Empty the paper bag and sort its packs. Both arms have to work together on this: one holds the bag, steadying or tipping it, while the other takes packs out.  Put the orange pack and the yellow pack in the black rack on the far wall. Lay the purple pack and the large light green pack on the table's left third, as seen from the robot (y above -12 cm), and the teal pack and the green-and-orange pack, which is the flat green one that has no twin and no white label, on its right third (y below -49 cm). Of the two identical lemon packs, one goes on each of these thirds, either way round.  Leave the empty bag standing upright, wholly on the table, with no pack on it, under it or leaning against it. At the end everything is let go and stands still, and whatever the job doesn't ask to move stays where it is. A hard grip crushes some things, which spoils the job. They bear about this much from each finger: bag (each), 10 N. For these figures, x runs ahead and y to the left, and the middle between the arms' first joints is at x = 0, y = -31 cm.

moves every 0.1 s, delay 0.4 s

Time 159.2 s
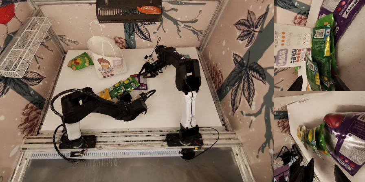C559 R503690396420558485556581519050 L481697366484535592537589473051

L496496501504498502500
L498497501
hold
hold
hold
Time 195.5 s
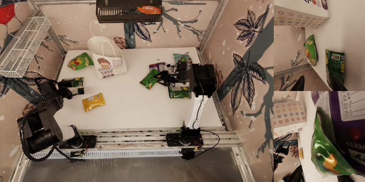C559 R528705401412538529541591504057 L398685378520548585499587451044

R500498500500500500494
R500498501500500500494
R500498500500500500494
R500498501501500500494
R500498501501500500494
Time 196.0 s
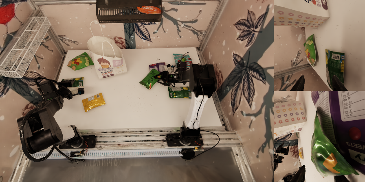C559 R528705401412538529541591504046 L398685378520548585499587451044

R500498501501500500494
R500498501501500500494
R500498501501500500494
R500498501501500500494
R500498501501500500494
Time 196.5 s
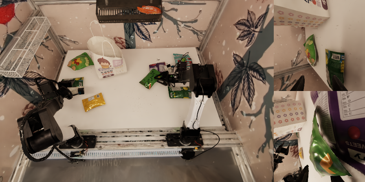C559 R528706401412538528541591503035 L398685378520548585499587451044

R500498501501500500494
R500498501501500500494
R500498501501500500494
R500498501501499500494
R500498501501500500494
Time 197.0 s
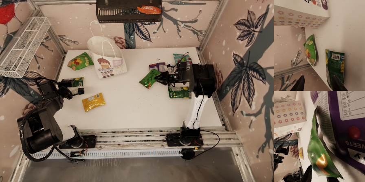C559 R528706401412538528541591503024 L398685378520548585499587451044

R500498501501500500494
R500498501501500500495
hold
hold
hold
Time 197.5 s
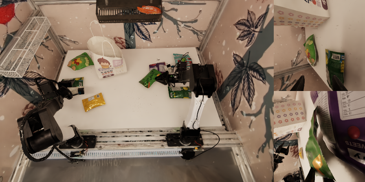C559 R528706401412538528541591503013 L398685378520548585499587451044

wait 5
R501492499500501503500
R502483498499502506500
R503471496498505510500
R505462493496506514500
R515460492495511517500
R527459494494516518500
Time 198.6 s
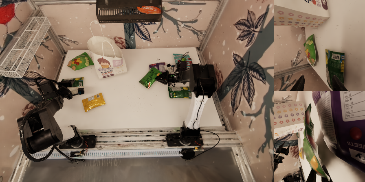C559 R528704401412538529541591504010 L398685378520548585499587451044

R546472496493523515500
R558483499493528512500
R566491501493532509500
R569497502493534507500
R569500504493534505500
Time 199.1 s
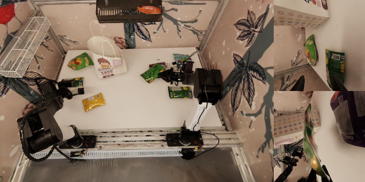C559 R534691399413527542528596497010 L398685378520548585499587451044

R569503505493534503500
R560514505491529501500
R551525505489524498500
R539534505488518497500
R533542505486514497500
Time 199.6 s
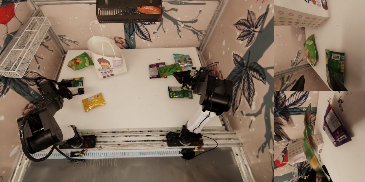C559 R559687398434524572514597480010 L398685378520548585499587451044

R528543505487511497500
R526540505488509496500
R521531503491507496500
R518525503493505496500
R513520501495504497500
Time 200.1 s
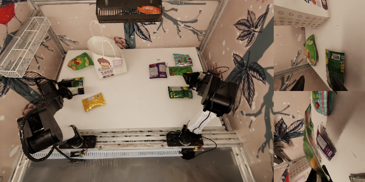C559 R575693400455534583509594467010 L398685378520548585499587451044

R510517501496503498500
R508515500496502499500
R507514500497502499500
R507513500497502500500
R507513500497502500500
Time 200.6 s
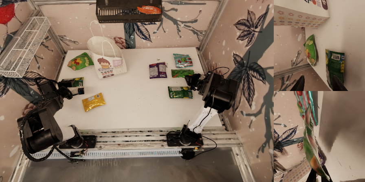C559 R580699401461541582510591459010 L398685378520548585499587451044

R506510500
R504505501
R502501501
hold
hold
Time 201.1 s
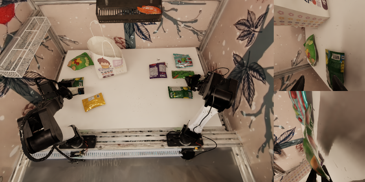C559 R581702401462544582510590457010 L398685378520548585499587451044

hold
R499500500500499500540 L500500500500500500466
R499500500500499500540 L500500500500500500466
R499500500500500500532 L500500500500500499482
R499501499499500501512
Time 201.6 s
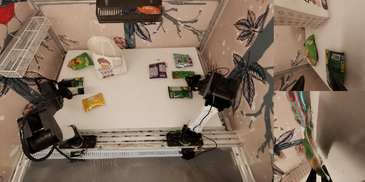C559 R581703401463544582510589456010 L398685378520548585499587451044

R499501499499500501506
R499501499
R499501499
hold
hold
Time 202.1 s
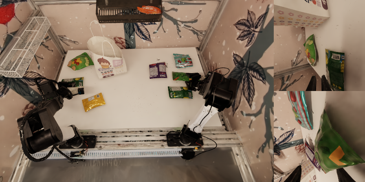C559 R582703401463544582511590457060 L398685378520548585499587451010

hold
R499501500
hold
R501501496
R503501493
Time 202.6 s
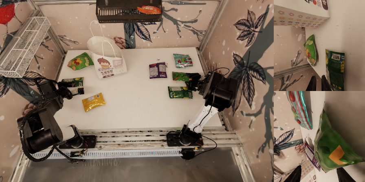C559 R582703401463544582510589456060 L398685378521548585499587451010

R506497484 L501502498497495497500
R508492475501498500500 L503502496495490494500
R502473472502492498500 L504503491491483489500
R495454473505486496500 L505506487487477485500
R471449475506477495500 L504513483483472482500
R453453475506471496500 L502518480481469480500
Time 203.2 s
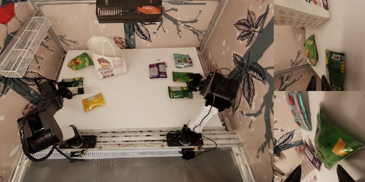C559 R584703399464545582509589455060 L398685378520548586502587451010

R431475471503467499500 L499519479480468480500
R416492468500464502500 L497517479480467480500
R409500468499464503500 L497514480481467481500
R412500468500465503500 L497509481482466482500
R415498468502467503500 L497507481482466482500
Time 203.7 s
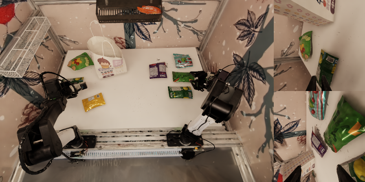C559 R581687392453542578522591464060 L403683376510554583529579445010

R417497468502468503500 L497507480482466482500
R418498468502468503500 L497507479482467483500
R420499468501469503500 L499510478482467483500
R422500472501471503500 L500511476481468483500
R423502478500473503500 L501510476482468483500
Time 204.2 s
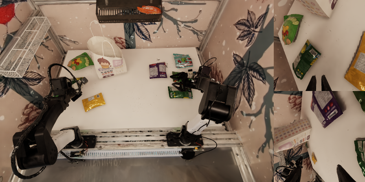C559 R548687384423542549534591476060 L405686371499569572566555448010

R423502485501476503500 L501509476482468484500
R424501491501479503500 L502508476482469484500
R424501496501482503500 L503513476482469485500
R425503500501485503500 L504517475483468486500
R424505502501487502500 L507524474484467488500
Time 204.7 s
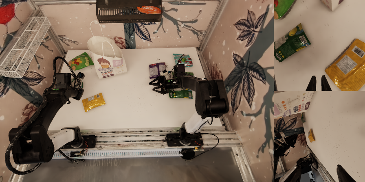C559 R515689373410541513540591492060 L407687367496582557591526469010

R424506502501488502500 L507527474485466489500
R424506502501488501500 L505526476487469492500
R426507502501488501500 L501527476487471494500
R435512502501491501500 L499525476488477497500
R445519501500493500500 L498522478489482499500
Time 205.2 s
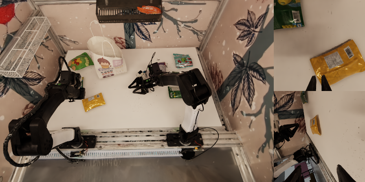C559 R483692370408538487538593502060 L410691363498592540600502502010

R461523500499496499500 L496516482491489502500
R470522501 L495512484493494503500
R479515501501499500500 L494510485493497504500
R483509501 L494509485494499505500
R487503501 L494509486494500505500
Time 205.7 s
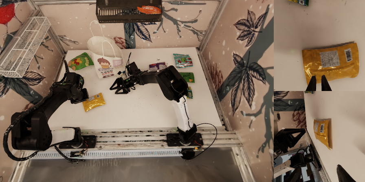C559 R455697370411536473535593509060 L413698360499595532594491532010

R492500501 L494509485494500505500
R494500500 L494507487494500505500
R496500500 L496505490496500504500
R496501500 L497502494497501503500
R496501500 L498502497
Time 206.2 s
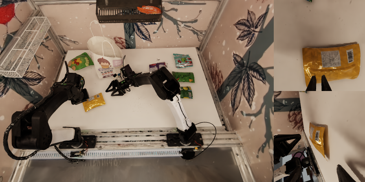C559 R449703370412537471536593509060 L412699359498595530593491536010

R496501499
R497501499
hold
hold
hold
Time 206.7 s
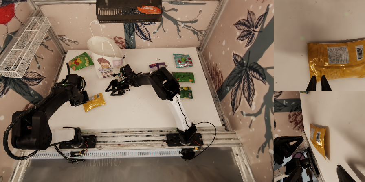C559 R448703371411537472535593510060 L411700356494597525593496536010

hold
R497501499 L499503502
R493502498 L497506504
R487504496 L495512506
R483505493 L493517508
R483504493 L495517508
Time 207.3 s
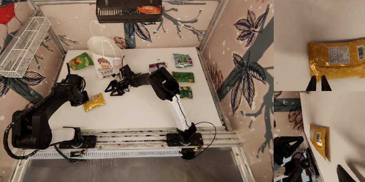C559 R447703370411537472535593510060 L411701356494597525593497536010

R485503495 L498514509503500498500
R489501498 L501509509504500498500
R491500500 L502507508504500498500
R494499500 L502506506504500498500
R495500500 L502505505503500498500
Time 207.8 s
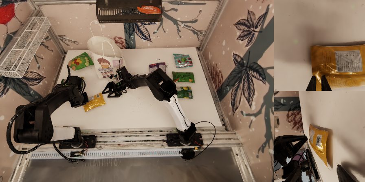C559 R442705368412537471535593510060 L409706356493597522594499535010

R497500500 L502505503
L502504502
L502503502
L502503501
L502503501
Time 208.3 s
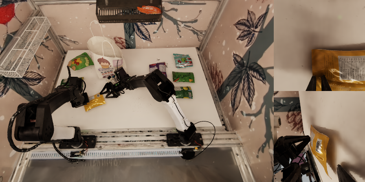C559 R439705368412537471535593510060 L409708357493597525594498535010

L502502501
L502502501
hold
hold
hold
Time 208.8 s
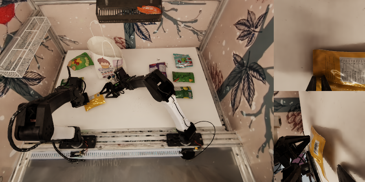C559 R439705368411537472535593510060 L409709358493596526594497535010

hold
hold
hold
R497500499
R494499498 L500501499
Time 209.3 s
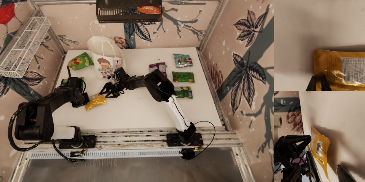C559 R439705368411537472535593510060 L409709358494596526594496535010

R489500496
R485500494
R486500495
R488500496
R492500498
R494499500
R496499501
R498499501
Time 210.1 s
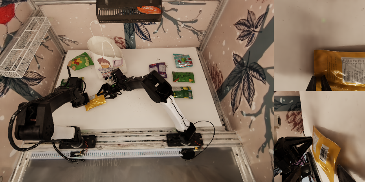C559 R434705365412537471535593511060 L409709358494596526594496535010

hold
hold
hold
R500500501500500500495
R500500501500500500495
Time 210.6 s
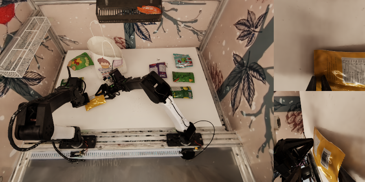C559 R432705365412537471536593510060 L409709358494596526594496535010

R500500501500500500494
R500500500500500500494
R500500500500500500494
R500500500500500500494
R500500500500500500494
R500500500500500500494
R500500500500500500494
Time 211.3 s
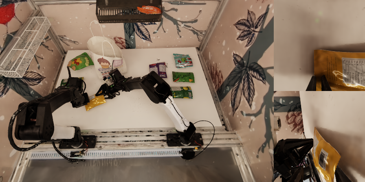C559 R432705365412537472536593510051 L409710358494596526594496535010

R500500500500500500494
R500500500500500500494
R500500500500500500494
R500500500500500500494
R500500500500500500494
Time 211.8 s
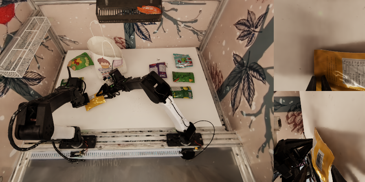C559 R432705365412537472536593510040 L409710358494596526594496535010

R500500500500500500494
R500500500500500500494
R500500500500500500494
R500500500500500500494
R500500500500500500494
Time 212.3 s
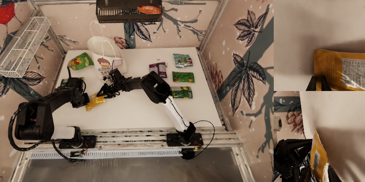C559 R432705365412537472536593510029 L409710357495597525594496535010

R500500500500500500494
R500500500499500499494
R501500500499500499494
R501501500499500499494
R501501500499500499494
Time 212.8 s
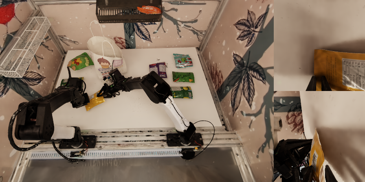C559 R432705365411537472535593511021 L409710357495597525594496535010

R501501499499500500494
R501501500499500500507
hold
hold
hold
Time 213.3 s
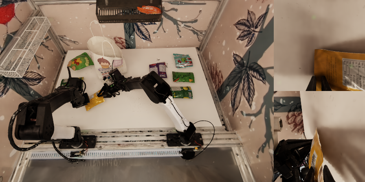C559 R432705365412537472535593511016 L409710357495597525594496535010

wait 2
L496490500501501500540
L492480500502503501540
R508492496500502501500 L488466500503506501531
R514483490500504501500 L490456502505511500511
R528467485500508503500 L492458503506516503505
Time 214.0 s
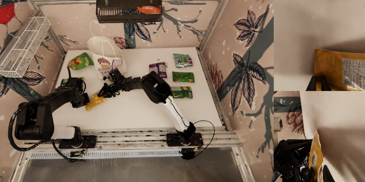C559 R432705365411537472536593510016 L409710357494597525593497535020

R538451484499511503500 L497467502507522506500
R547439492502517506500 L503475504508527509500
R551430503506521509500 L504477508510529510500
R556429511509525511500 L505476512512531511500
R560433516510527511500 L506475514513532512500
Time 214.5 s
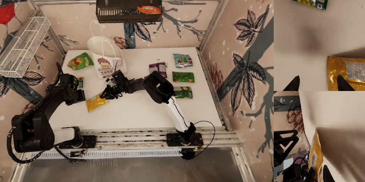C559 R438705361411537473537593505016 L404697359493594533596496529060

R561438515510528510500 L507474517515532512500
R563442513509528509500 L507473518516532512500
R564444512508528509500 L516476519518533513500
R566446512508528508500 L525478518518533514500
R566448513507528507500 L541484517518531516500
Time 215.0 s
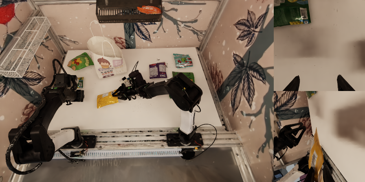C559 R462687357406534496534594496016 L406689360496589545600506497060

R566451512505529505500 L553489515518530517500
R562452517504530504500 L556491515519526518500
R559454522502531503500 L552490517520522518500
R549454532501532503500 L551487519522519517500
R542448540502533503500 L551486521522518516500
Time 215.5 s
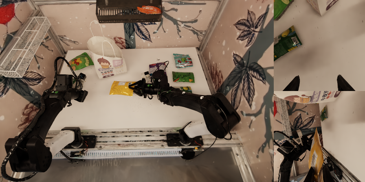C559 R487667360408524531523597494016 L417683363505580560588524460060

R530437548505533504500 L552487521522517516500
R525432552507533504500 L554486521522517515500
R520433556507533504500 L557486523522515514500
R518435555507533503500 L561483526523514512500
R517435553508532503500 L566481531523512510500
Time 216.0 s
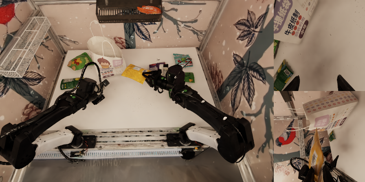C559 R505649370423518561515598490016 L442684364514571568561549437060

R518433552509532503500 L571476535524510508500
R514437553509531504500 L574477537523508506500
R509442554508529504500 L575480536522506506500
R500454553508525503500 L574483535520505505500
R494463552507522503500 L574485533519505506500
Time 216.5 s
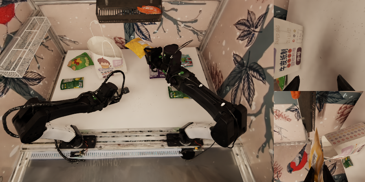C559 R507626392449512585510599492016 L466690368517565574530568433060

R487474548507517502500 L573487532519505506500
R482479545507514502500 L573489530518505507500
R479482542507511502500 L572491529517505507500
R477481540508509502500 L572492528517505508500
R480481534508508501500 L565497529515505507500
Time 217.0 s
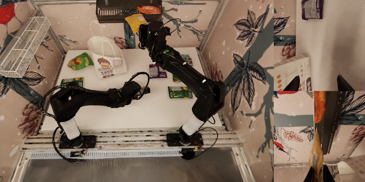C559 R501612416474505596506600497016 L495692378520554582511582444060

R484482528507507500500 L559503530514504507500
R490483518505506500500 L540509527510502504500
R495483512504505499500 L526511525507500502500
R501484503503504499500 L513507519505499500500
R505484498503504499500 L511501517505499498500
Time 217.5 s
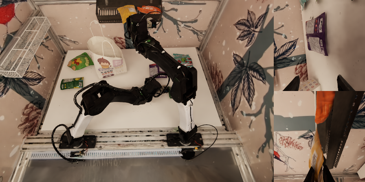C559 R487613436482500598503600501016 L524697389522543587495590457060

R507486495503504499500 L506495513505499497500
R506485495503503499500 L505491512504499496500
R506484495503503499500 L504489509504499495500
R506484495503503499500 L505489508504499495500
R505485495503503500500 L505490507504499495500
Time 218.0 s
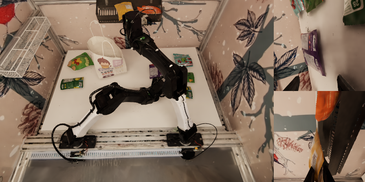C559 R483612442484498599503600502016 L533705394522541588488591460060

R504488496503502500500 L505490507504499495500
R503491497 L503491506503499496500
R503492498 L501494505502499498500
R503492498 L500497503
R502492498
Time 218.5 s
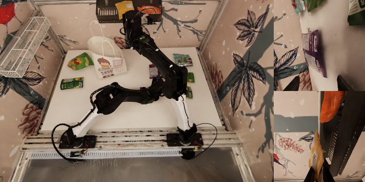C559 R484611441486497599505600503016 L533704396523540589489592462060

R502492498
R502493498 L499502499
R502494498
R502495498
R502496498
